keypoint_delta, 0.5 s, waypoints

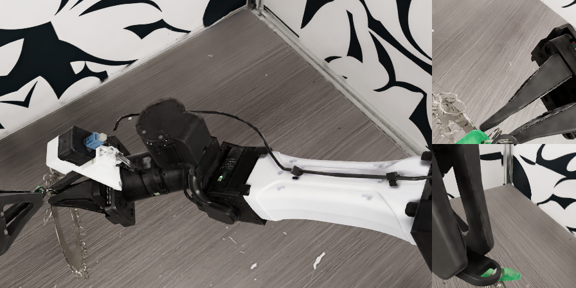R -202 519 229, -97 21 -13, -13 1 99, 12. L -228 481 203, 52 56 64, 85 -38 -36, 17. Camera 753, 0 86 50, 100 0 0

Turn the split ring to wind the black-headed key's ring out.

R508493499502507499501507490 L502493496496499505504495502
